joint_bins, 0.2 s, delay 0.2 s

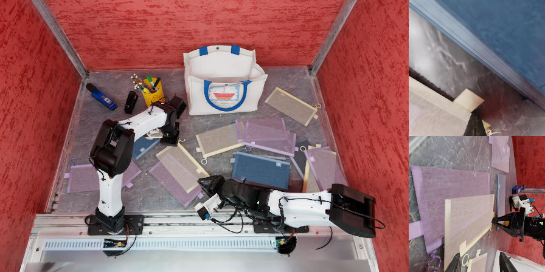R joints 73 60 13 18 10 -75, 127 -21 88, 44 76 -48, 37 34 87, 37. L joints -30 119 85 -54 0 -114, 338 111 16, 1 -1 -100, 100 -10 1, 0. Camera -142 -30 982, 47 0 -88, -1 -100 -1

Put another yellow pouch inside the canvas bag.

138 142 125 143 137 127 103 128 128 128 128 128 128 0
